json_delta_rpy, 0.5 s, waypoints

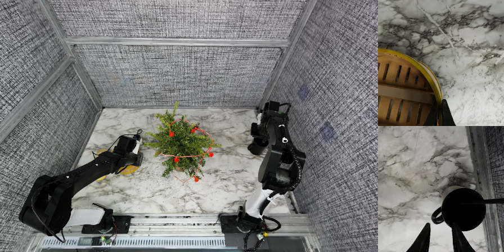R 391 -425 149, 35 -8 -93, -22 -98 0, 27. L 305 209 65, 53 -12 -84, -22 -98 0, 7. Camera -138 -51 860, 64 -1 -77, -1 -100 1

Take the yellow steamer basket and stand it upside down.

{"right": {"position": {"x": -6.5, "y": -0.9, "z": -6.2}, "rotation": {"roll": 0.5, "pitch": 2.3, "yaw": -0.8}}, "left": {"position": {"x": 0.1, "y": -0.2, "z": 0.1}, "grip": 0.00}}
